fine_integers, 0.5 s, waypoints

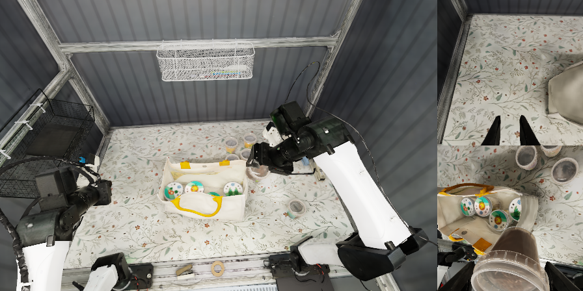R 222 -166 317, 28 38 -88, -5 -91 -41, 69. L 225 322 262, 75 0 -66, 0 -100 0, 21. Camera -115 -22 825, 64 -4 -76, -7 -100 -1
22210,-16618,31698,-26992,1532,-3724,6900,22528,32193,26166,28602,44,12973,2122

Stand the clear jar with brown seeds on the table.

21823,-24009,29804,-27309,801,-5752,6282,23256,28788,26369,29759,423,13748,3628
